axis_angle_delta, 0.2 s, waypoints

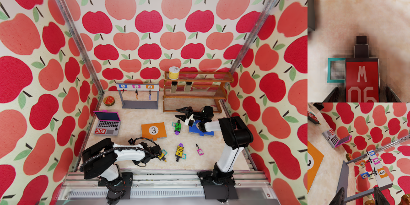R 350 -84 198, 14 99 4, 42 -10 90, 43. L 148 184 17, 39 32 -86, 64 -77 1, 65. Camera -131 77 889, 64 0 -77, -1 -100 0

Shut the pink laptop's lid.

right position: 0.0 0.0 0.0; rotation: 0.58 -0.68 0.45 0.5; gripper: 4.3
left position: -0.6 -0.3 2.9; rotation: -0.19 0.98 -0.03 1.1; gripper: 5.1
